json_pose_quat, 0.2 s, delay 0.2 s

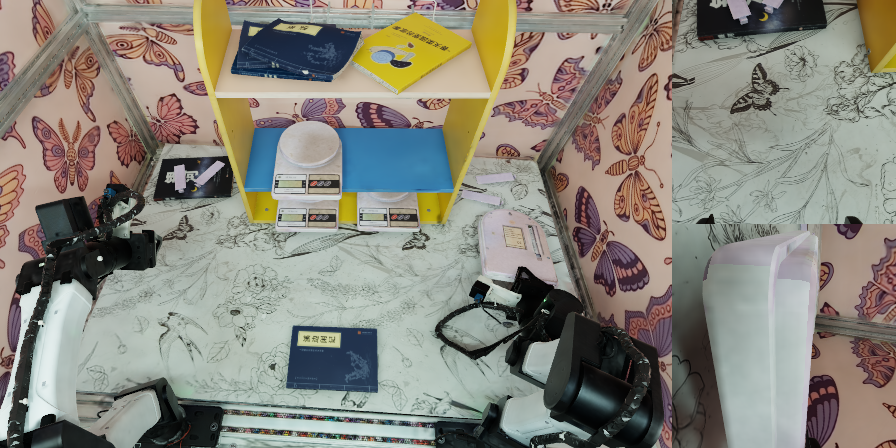R 324 -405 69, 93 -14 -34, 34 -5 94, 24. L 289 374 200, 69 0 -72, 1 -100 0, 60. Camera -98 -27 848, 57 4 -82, 6 -100 -1
{"right": {"position": [0.324, -0.405, 0.069], "rotation": [0.435, 0.622, 0.533, 0.374], "gripper": 0.024}, "left": {"position": [0.289, 0.374, 0.200], "rotation": [0.000, -0.928, -0.004, -0.373], "gripper": 0.060}}

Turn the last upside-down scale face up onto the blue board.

{"right": {"position": [0.322, -0.400, 0.089], "rotation": [0.429, 0.619, 0.534, 0.384], "gripper": 0.000}}
